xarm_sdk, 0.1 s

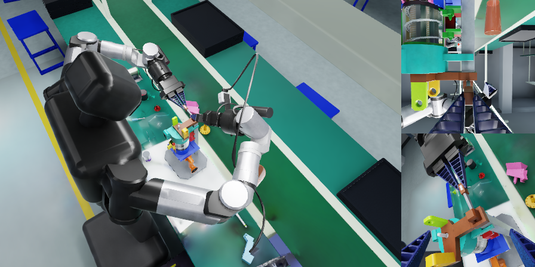R 376 -21 364, -16 82 -55, 80 -22 -56, 102. L 359 100 320, 6 -92 -39, 100 7 -1, 12. Camera 26 -536 1228, 29 45 -84, 83 -55 0
right.set_servo_cartesian([375.8, -20.5, 363.9, -134.3, -38.0, 42.2])
right.set_gripper_position(839)
left.set_servo_cartesian([359.4, 99.5, 319.8, -177.8, 67.3, 96.2])
left.set_gripper_position(97)

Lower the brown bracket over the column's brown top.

right.set_servo_cartesian([376.1, -20.6, 363.8, -134.3, -38.0, 42.2])
right.set_gripper_position(845)
left.set_servo_cartesian([359.1, 95.0, 319.7, -177.9, 67.4, 96.0])
left.set_gripper_position(0)
